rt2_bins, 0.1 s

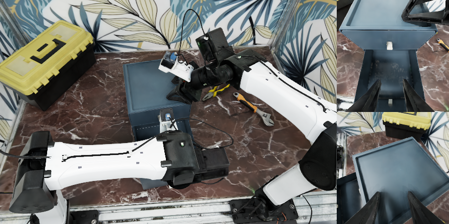R 317 -46 235, 26 68 -69, 95 -32 5, 60. L 159 -20 192, 71 7 -70, 12 -99 1, 43. Camera -121 1 777, 55 -4 -83, -7 -100 0

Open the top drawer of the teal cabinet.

0 128 128 128 128 127 128 84 140 130 128 128 128 130 130
